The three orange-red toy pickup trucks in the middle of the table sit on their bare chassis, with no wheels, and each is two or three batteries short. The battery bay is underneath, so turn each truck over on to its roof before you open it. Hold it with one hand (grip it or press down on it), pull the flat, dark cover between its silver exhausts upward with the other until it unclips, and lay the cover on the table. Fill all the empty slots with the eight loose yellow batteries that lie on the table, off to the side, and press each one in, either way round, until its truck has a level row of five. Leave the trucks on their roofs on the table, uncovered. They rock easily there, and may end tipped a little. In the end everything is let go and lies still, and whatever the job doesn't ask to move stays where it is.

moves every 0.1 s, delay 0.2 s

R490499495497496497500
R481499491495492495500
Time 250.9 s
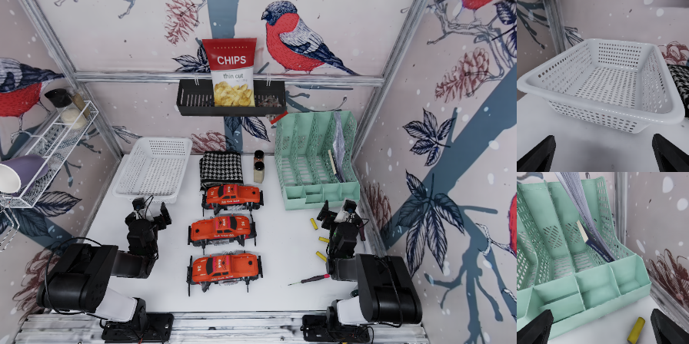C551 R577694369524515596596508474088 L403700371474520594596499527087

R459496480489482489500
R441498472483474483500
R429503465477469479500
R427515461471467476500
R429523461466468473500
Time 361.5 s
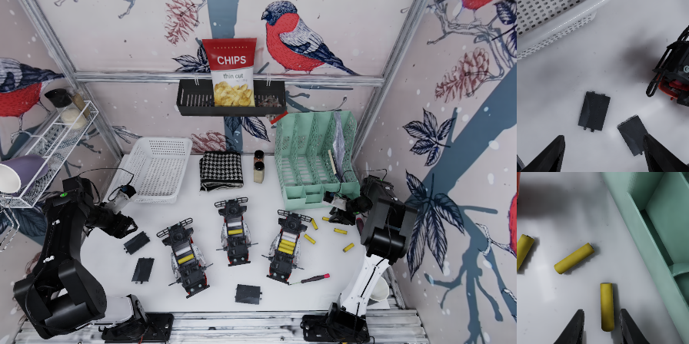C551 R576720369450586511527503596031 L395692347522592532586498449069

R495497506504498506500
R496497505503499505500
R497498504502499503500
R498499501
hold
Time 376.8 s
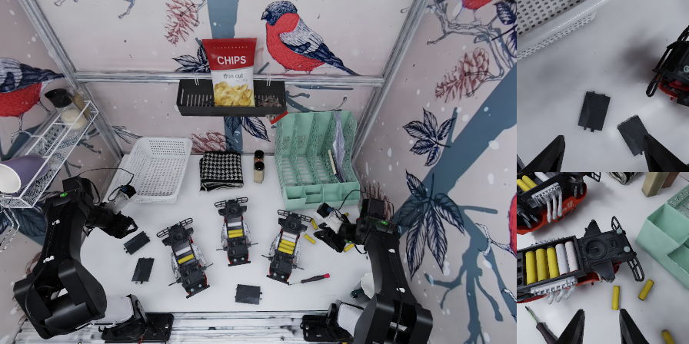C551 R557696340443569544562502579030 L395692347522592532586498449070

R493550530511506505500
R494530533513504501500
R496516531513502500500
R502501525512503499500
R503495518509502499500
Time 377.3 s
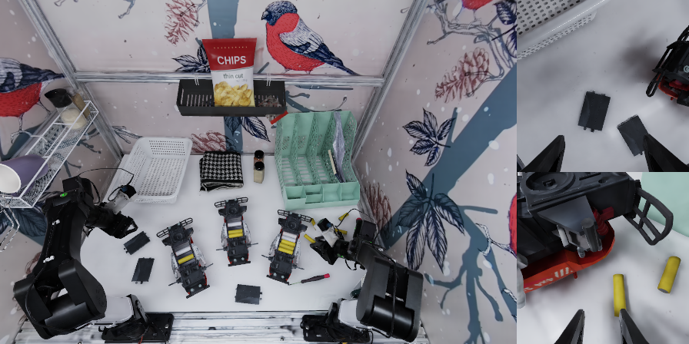C551 R554719343440564547566508575030 L395692347522592532586498449070

R502494510506501499500
R501495505503501500500
R500497503
R500497502
R500498501
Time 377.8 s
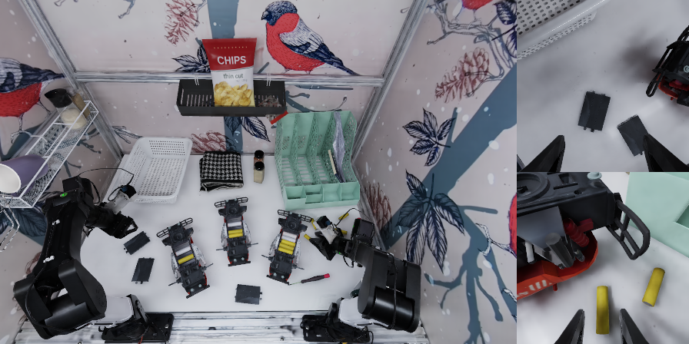C551 R555719348441561553567501574030 L395692347522592532586498449070

hold
hold
hold
R497504501
R495510503
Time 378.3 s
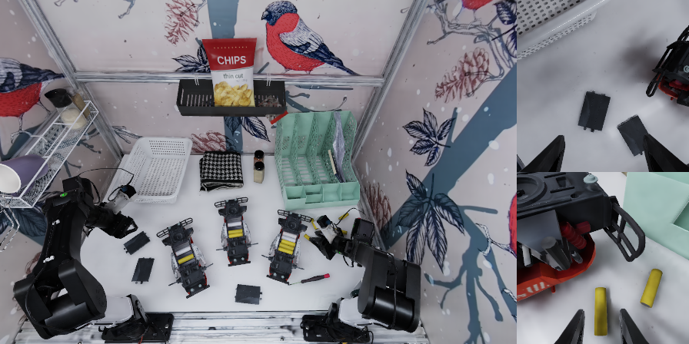C551 R555719348441561553568501574030 L395692347522592532586498449070

R493516505501499500500
R494521507
R497517508
R499512509
R501505508
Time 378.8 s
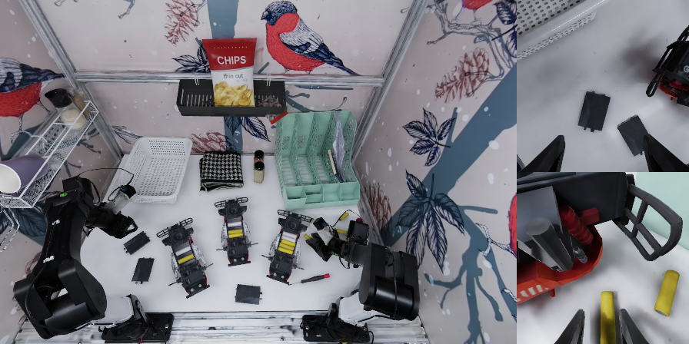C551 R552725348439561552566503575030 L395692347522592532586498449070

R502503506
R502503503
R502503501
R502504500
R502504500
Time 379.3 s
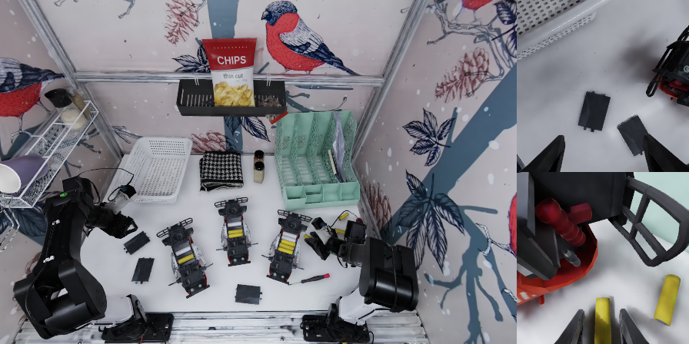C551 R552725350440559554567500575030 L395692347522592532586498449070

R501504500
R501503500
hold
hold
hold
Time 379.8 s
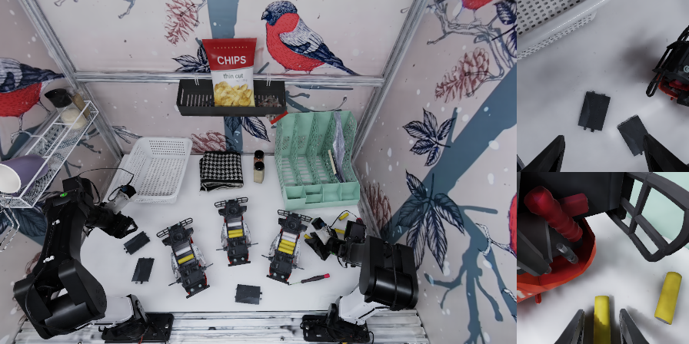C551 R552726350441560554567500574030 L395692347522592532586498449070

R500500500500499500478
R500500500500499500479
R500500500500499500489
hold
R504489497500500500495
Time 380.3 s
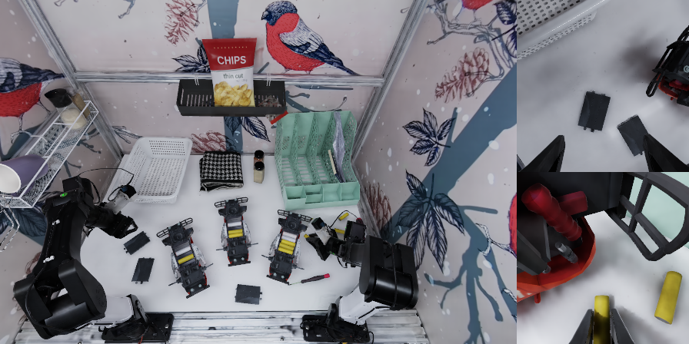C551 R552726350441560553567500574014 L395692347522592532586498449070

R507479494500500500495
R515454486500497500504
R523431481502494500500
R514417475501486501500
R496417464498477503500
